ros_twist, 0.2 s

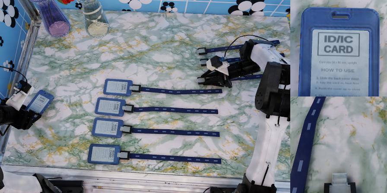R 431 -227 14, -6 85 -52, 100 4 -5, 29. L 282 416 48, 39 -26 -88, -46 -89 6, 68. Camera 3 -5 852, 39 1 -92, 1 -100 -1

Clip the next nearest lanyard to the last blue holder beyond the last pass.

right_twist: {linear: {x: 0.049, y: 0.093, z: 0.028}, angular: {x: -0.01, y: -0.01, z: -0.09}}
right_gripper: {position: 0.014}
left_twist: {linear: {x: 0.086, y: -0.040, z: 0.064}, angular: {x: 0.01, y: -0.12, z: -0.41}}
left_gripper: {position: 0.053}
